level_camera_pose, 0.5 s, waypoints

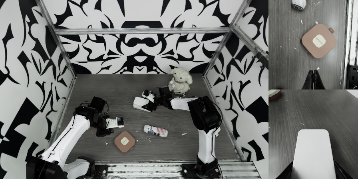R 79 836 546, -79 56 26, 31 -1 95, 65. L -120 743 300, 42 91 2, 7 -1 -100, 0. Camera 885, 1 78 63, 100 -1 0
R520709387421556526531499595065 L470686325542591502507499400000

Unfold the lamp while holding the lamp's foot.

R524709383421558520526501597024
